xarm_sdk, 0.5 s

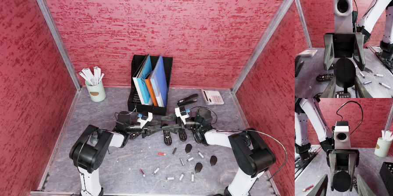R 315 -16 217, -1 100 0, 100 1 -1, 50. L 313 8 189, 1 -100 0, -100 -1 0, 33. Camera -111 81 910, 65 -1 -76, -1 -100 1
right.set_servo_cartesian([315.2, -15.5, 217.1, -111.8, -89.6, 22.4])
right.set_gripper_position(435)
left.set_servo_cartesian([312.5, 7.6, 188.6, -33.1, -89.8, 123.5])
left.set_gripper_position(291)

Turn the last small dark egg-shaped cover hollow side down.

right.set_servo_cartesian([315.0, -10.2, 214.4, -127.4, -89.8, 37.5])
right.set_gripper_position(308)
left.set_servo_cartesian([312.4, 7.6, 187.6, 7.0, -89.8, 83.4])
left.set_gripper_position(248)
